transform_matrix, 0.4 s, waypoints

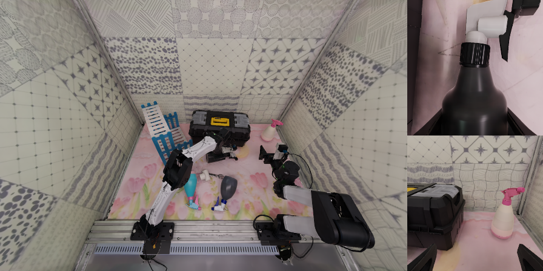R 376 -325 179, 100 0 -2, 0 -100 0, 94. L 405 -46 48, 21 -20 -96, -97 -15 -18, 63. Camera -46 61 801, 64 0 -77, 0 -100 0
right matrix: 0.020 0.000 1.000 0.376 0.000 -1.000 0.000 -0.325 1.000 0.000 -0.020 0.179; gripper: 0.094
left matrix: 0.109 -0.972 0.209 0.405 -0.968 -0.152 -0.201 -0.046 0.227 -0.180 -0.957 0.048; gripper: 0.063

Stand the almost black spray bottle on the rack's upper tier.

left matrix: 0.106 -0.977 0.185 0.403 -0.972 -0.141 -0.190 -0.045 0.212 -0.160 -0.964 0.100; gripper: 0.054
